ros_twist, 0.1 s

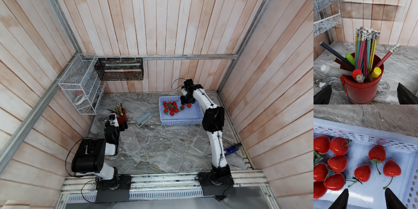R 541 -202 93, 31 5 -95, 20 -98 1, 54. L 377 316 130, 98 6 -17, 7 -100 3, 94. Camera -125 51 900, 63 -2 -78, -3 -100 -1

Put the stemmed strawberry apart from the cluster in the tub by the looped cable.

right_twist: {linear: {x: 0.005, y: 0.000, z: 0.006}, angular: {x: 0.02, y: 0.00, z: 0.00}}
right_gripper: {position: 0.054}
left_twist: {linear: {x: 0.000, y: 0.000, z: 0.000}, angular: {x: 0.00, y: 0.00, z: 0.00}}
left_gripper: {position: 0.094}
